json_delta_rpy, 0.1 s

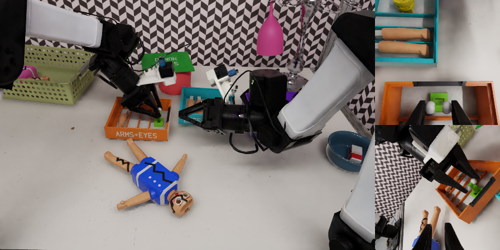R 315 -50 106, 32 93 -20, 60 -36 -72, 17. L 403 22 53, -6 -63 -77, -100 7 2, 29. Camera -157 -24 480, 76 -5 -65, -4 -100 3

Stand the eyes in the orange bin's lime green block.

{"right": {"grip": 0.19}, "left": {"grip": 0.00}}
